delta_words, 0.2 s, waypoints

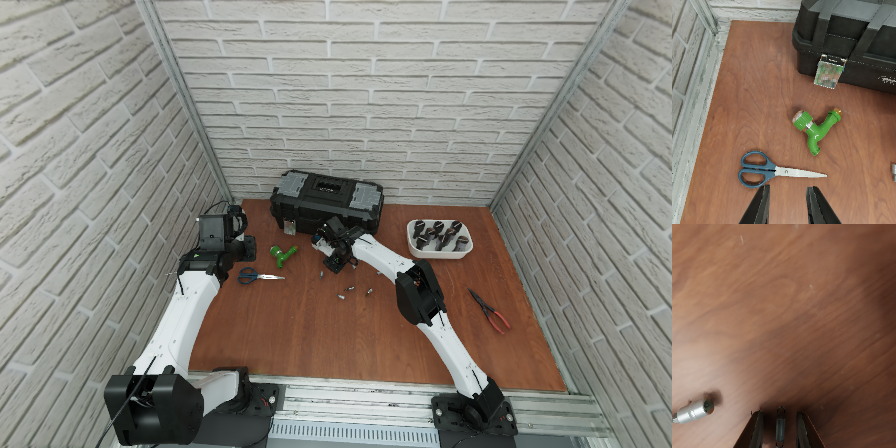R -18 856 521, -27 94 20, 59 0 80, 23. L -268 636 461, -1 70 72, 100 1 1, 21. Camera 870, -1 77 64, 100 1 0

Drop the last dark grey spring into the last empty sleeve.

R right 2 near 1 tipnear 1 tipright 1 open 1 L right 0 tipaway 0 open 1
